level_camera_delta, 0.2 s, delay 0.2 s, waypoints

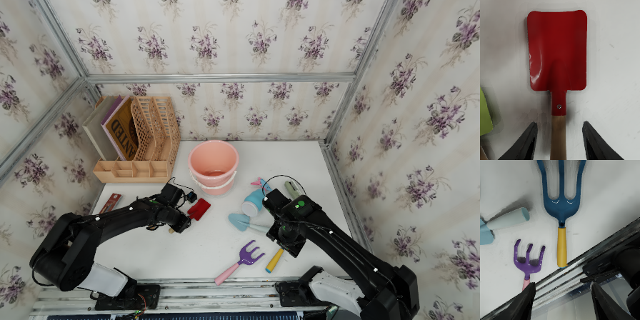R 147 737 257, 0 100 0, 78 0 -63, 59. L -225 842 388, 21 94 27, 78 0 -63, 50. Camera 875, 0 76 65, 100 -1 0

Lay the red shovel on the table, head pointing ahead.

R500500500500500500499 L499500500500500500499
